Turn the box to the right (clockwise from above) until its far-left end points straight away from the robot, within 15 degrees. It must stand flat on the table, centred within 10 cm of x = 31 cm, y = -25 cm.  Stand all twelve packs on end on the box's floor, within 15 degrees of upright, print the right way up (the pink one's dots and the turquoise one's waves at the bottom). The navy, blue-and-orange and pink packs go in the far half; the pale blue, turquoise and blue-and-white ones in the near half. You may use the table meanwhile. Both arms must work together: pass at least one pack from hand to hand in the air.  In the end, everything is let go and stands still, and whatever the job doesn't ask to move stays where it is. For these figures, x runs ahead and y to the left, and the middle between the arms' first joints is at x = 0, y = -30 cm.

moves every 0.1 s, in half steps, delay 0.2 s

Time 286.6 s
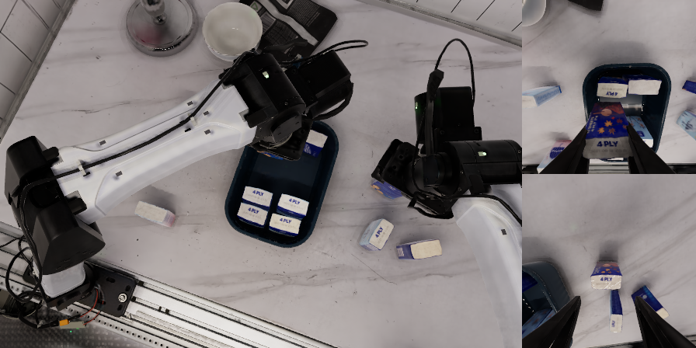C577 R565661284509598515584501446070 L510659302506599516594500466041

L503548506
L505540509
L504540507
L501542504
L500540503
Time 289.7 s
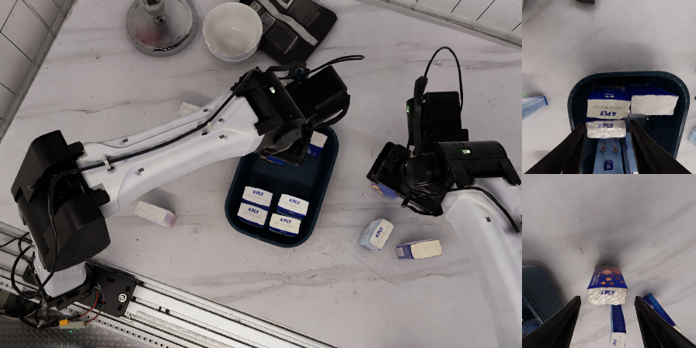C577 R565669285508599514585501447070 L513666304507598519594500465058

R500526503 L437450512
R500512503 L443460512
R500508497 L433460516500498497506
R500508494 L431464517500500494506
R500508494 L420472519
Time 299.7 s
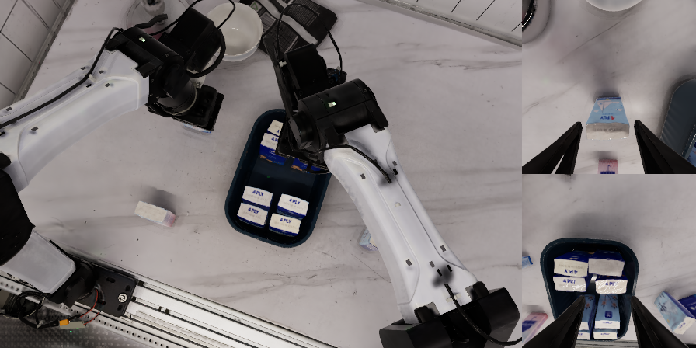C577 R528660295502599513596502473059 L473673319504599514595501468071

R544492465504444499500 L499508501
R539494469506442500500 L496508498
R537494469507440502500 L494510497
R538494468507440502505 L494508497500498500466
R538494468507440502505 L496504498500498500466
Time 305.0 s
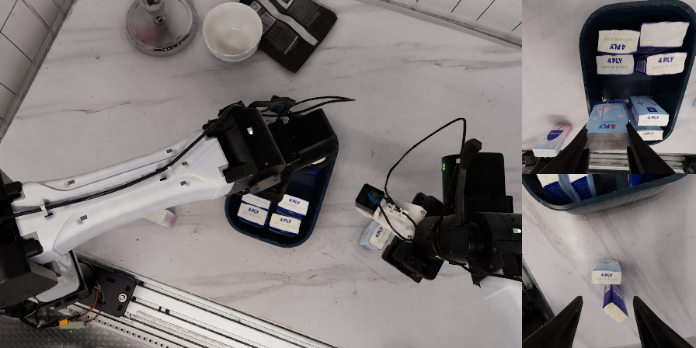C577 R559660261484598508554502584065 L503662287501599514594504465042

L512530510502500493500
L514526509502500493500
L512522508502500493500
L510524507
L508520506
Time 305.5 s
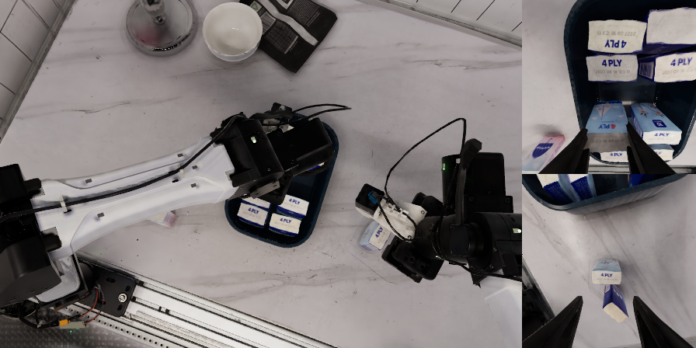C577 R559660261484598508554502584065 L503669287503599515594503465042

L508518506
L507518505
L507518505
L506520503
L507514505
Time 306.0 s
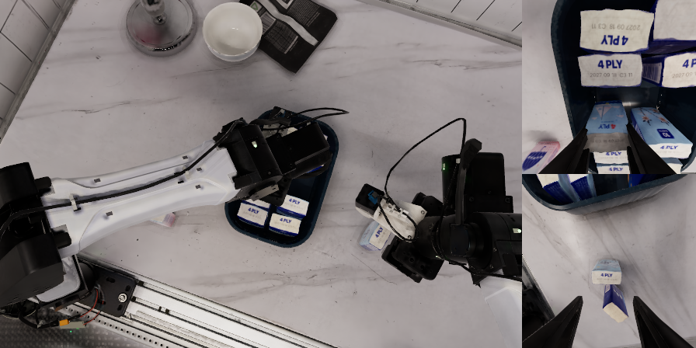C577 R559660261484598508554502584065 L504673287503599515594502465042

L505508506
L505504506
L504504504
L504504504
L503504506
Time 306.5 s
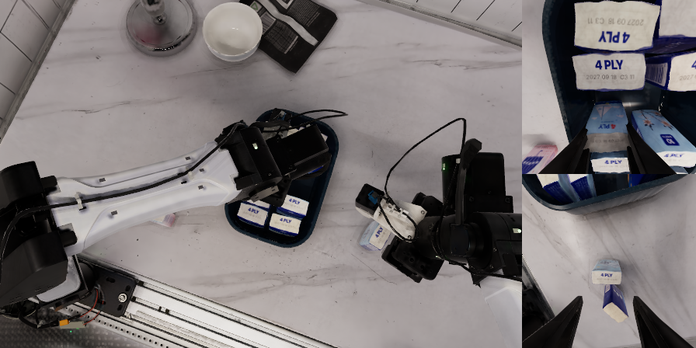C577 R559660261484598508554502584065 L504674287504599516594502465042

L503504503
L501504501
hold
hold
hold
hold
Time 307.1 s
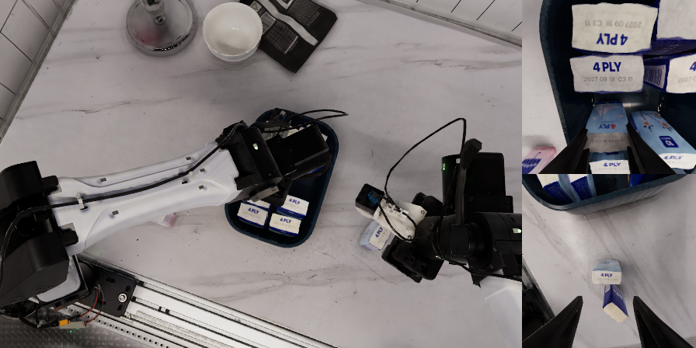C577 R559660261484598508554502584065 L504674287505599516594501465042

R494506500500504497500 L500502500497500500518
R487514501500508497500 L500500500497500500518
R484528501500510497500 L500470500497500500511
R483538502500508497500 L500436500
R487538507503508497500 L503420500
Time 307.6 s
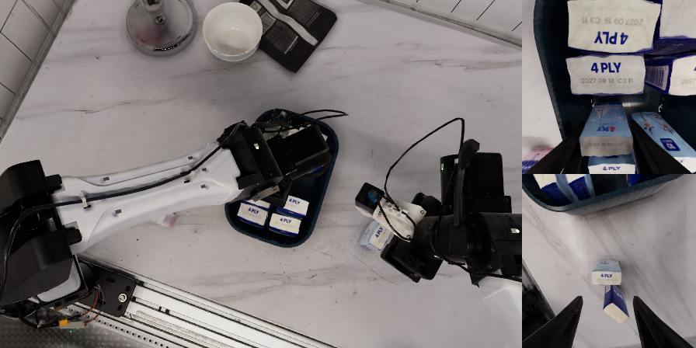C577 R558662261484598508557503582065 L505675287504599515594501465059

R491542511503506497500 L500414500
R494550514 L492420497
R494556514 L462428486
R494554514 L436434478
R494536514 L412446470501498499505
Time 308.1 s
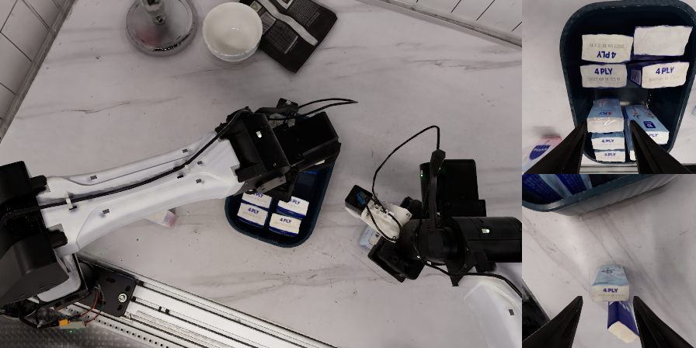C577 R557670261485599507559504581065 L506665288504599514594501465059

R495520513507500499500 L402456468503498497505
R497508511506500497500 L406468469
R497506506 L436476480
R497506503 L440478482
R499506501 L434480482503500497500
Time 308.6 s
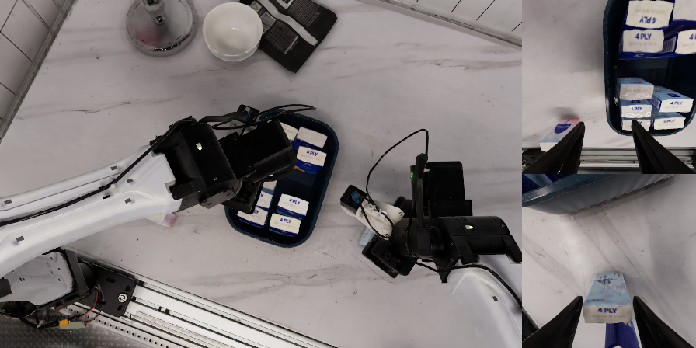C577 R556674262485599508559502580065 L488660282503599514594502467063

R499506501 L417482475
L440478482504498496500
L439478481504500496506
L430484477503500497506
L413486474
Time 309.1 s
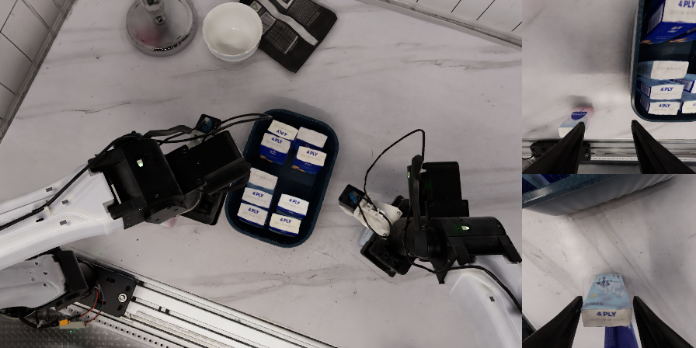C577 R556674263486599509559501580065 L476659278504599515595501467066

L436482480
R500500497499500501469 L437484479501500499500
R500500497499500501469 L429490476
R499500499499500501484 L412494470501498501500
R500470497499500501494 L432500476
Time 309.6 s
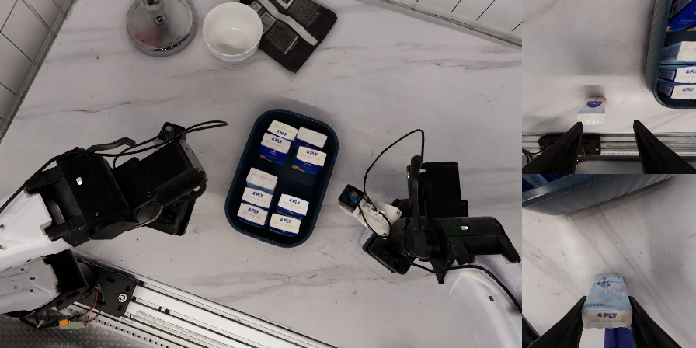C577 R556674263486599509559501580041 L463659275505599516595500469068

R500440497500500500494 L460512486
R500432500501500501494 L480516496
R498428504504500502504 L492510500
R499432499
R484428504501516501500 L503494503
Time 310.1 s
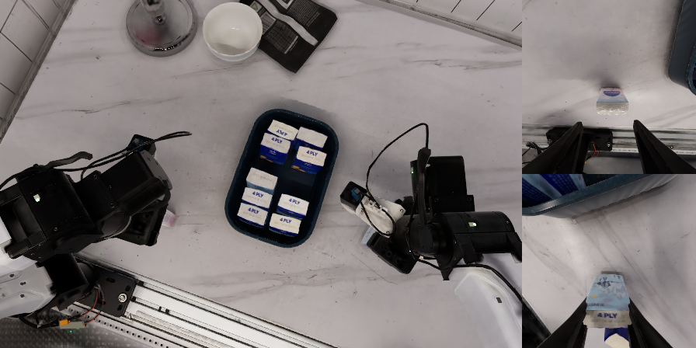C577 R556668263486599508560502580041 L454661271503599515595502470068

R470420514503530500500 L501492501
R457418521503544500500 L500494500
R454424524503554500500 L500494500
R458438522500560500500 L500494500
R461452523497564500500 L500494500
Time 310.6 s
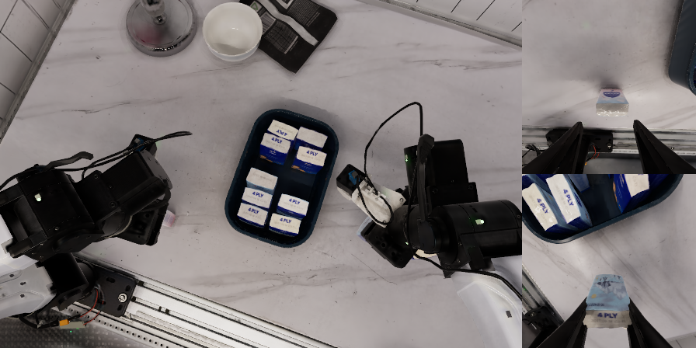C577 R549656267487598512570500571042 L454661272504599516595501470068

R462464524497564500500 L500496500
R464470525499566499500
R463472528500566500500
R462472532501566499500
R462470532501566499500
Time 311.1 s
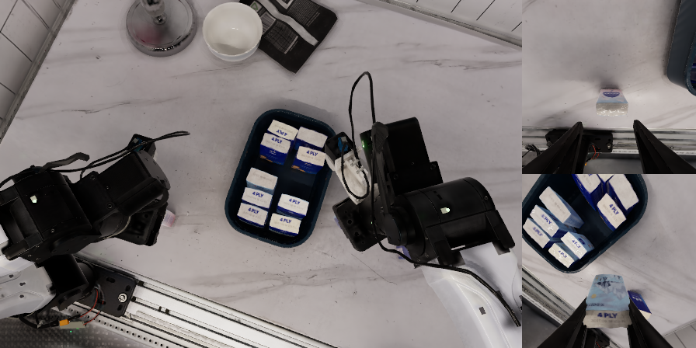C577 R539650271491599514590502543041 L454661272505599516595501470068

R462470532504564499500
R463472531504564499500
R463474531503564497500
R465484533503564497500
R465492530503564497500
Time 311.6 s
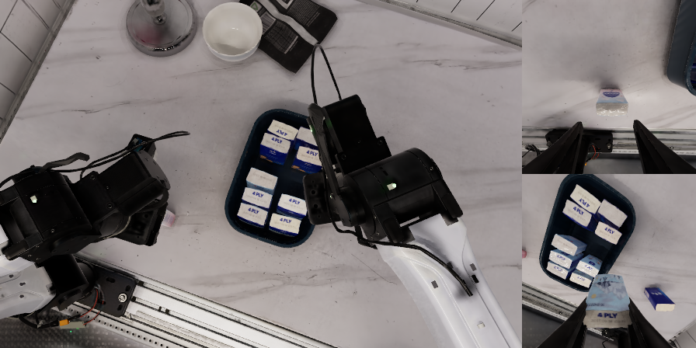C577 R529647277496599515600502509042 L454661272505599516595501470068

R482494519503548497500
R487496518504542496500
R488496519504538496500
R485498522506536497500
R485500519506530497500
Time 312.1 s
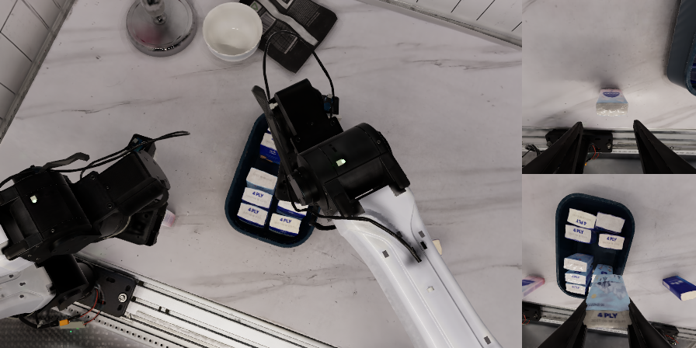C577 R523648281502599514598501480041 L454661272505599516595501470068

R495502513506522497500
R501500513506516497500
R504502513507510496500
R504508513507506496500
R502512511506504497500
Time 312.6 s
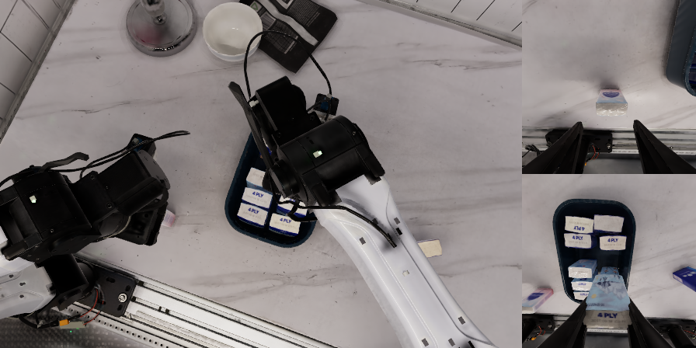C577 R520650282503599514595501468041 L454660272505599516595500470068

R502508511504502496500
R502500511506502497500
R502498511506502497500
R502496511506502497500
R504496510506502497500
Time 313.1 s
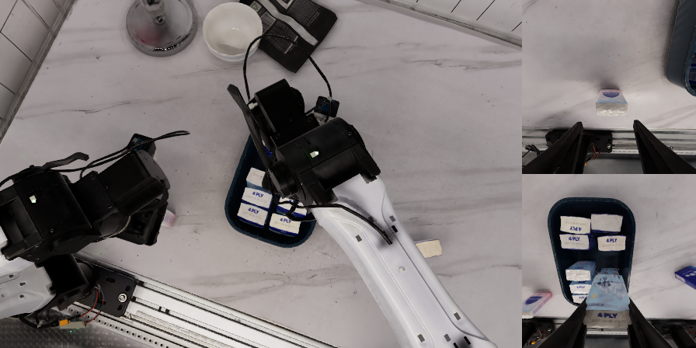C577 R520652282504599513594501467041 L454660272505599516595500470068

R504496510506500497500
R502496509506500497500
R503498506
R503498503
hold
